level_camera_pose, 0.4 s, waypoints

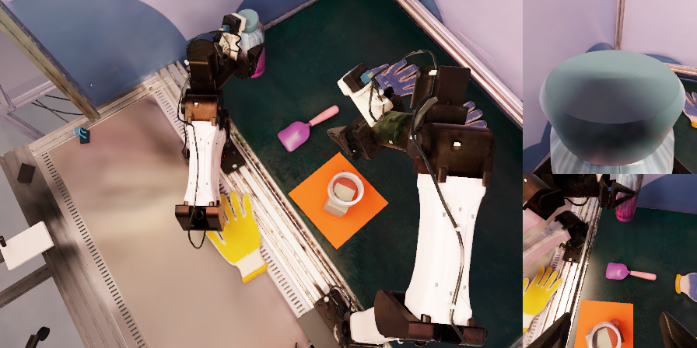R 167 565 282, -45 72 52, 73 -4 68, 86. L -32 689 562, 55 17 82, 83 -2 -55, 71. Camera 898, 0 96 29, 100 0 0
R542641321455572552573496568086 L492672391555517582583498445071

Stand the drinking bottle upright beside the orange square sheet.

R540642319450572548571502571085 L504673382575518564565499424058
